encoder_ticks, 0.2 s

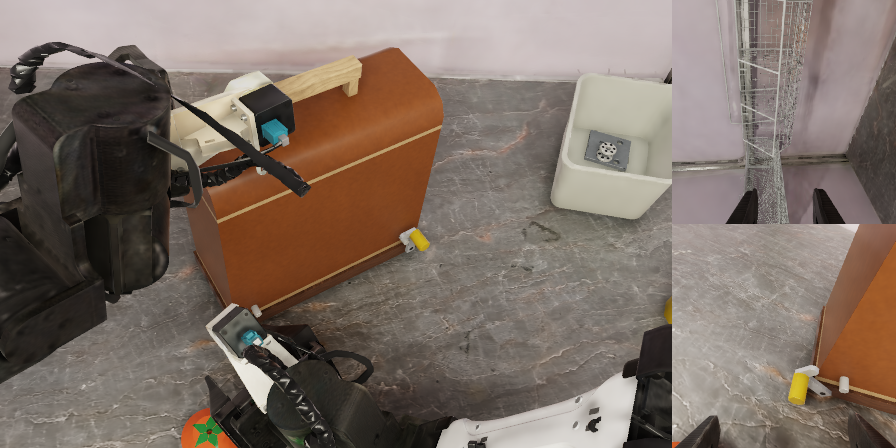R joints 65 102 36 40 21 2, 242 63 81, 69 60 -41, 69 -71 13, 70. L joints -44 74 59 3 -52 76, 363 137 335, 98 14 -14, -13 -9 -99, 30. Camera -29 0 681, 59 -4 -81, -2 -100 4
2782,3213,2454,2503,2291,2073,70,1544,2889,2724,2077,1452,2916,30

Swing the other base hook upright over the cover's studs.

2762,3243,2469,2470,2355,2082,70,1544,2889,2724,2077,1452,2916,30
